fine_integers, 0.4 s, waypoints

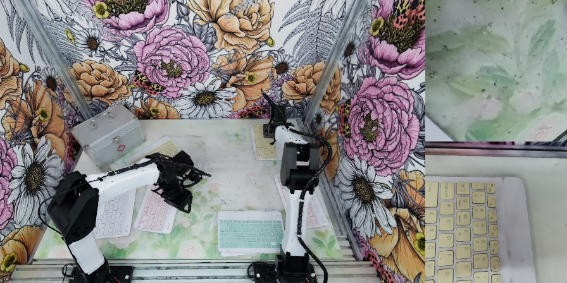R 603 -365 71, 66 -18 -73, -10 -98 15, 39. L 211 39 80, -18 -25 -95, -56 -77 31, 41. Camera -147 -66 877, 65 0 -76, -1 -100 0
60264,-36486,7107,27702,-537,10520,3944,21097,3875,8035,26959,-8821,-1313,4122

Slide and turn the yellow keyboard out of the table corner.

67031,-36647,6113,26115,-745,12177,3969,20921,5643,7912,26270,-10033,-1968,4042
